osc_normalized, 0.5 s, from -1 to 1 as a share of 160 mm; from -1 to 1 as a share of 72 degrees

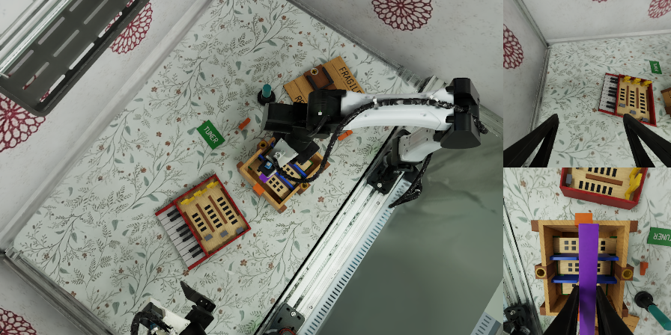R 261 -99 140, 3 29 -96, 99 -17 -2, 21. L 270 330 227, 76 -7 -64, -10 -100 -1, 88. Camera 219 106 985, 11 -15 -98, -81 -59 0

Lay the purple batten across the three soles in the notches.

[-0.020, 0.020, -0.101, -0.001, -0.001, 0.003, 0.77, 0.000, 0.000, 0.000, 0.000, 0.000, 0.000, -0.92]
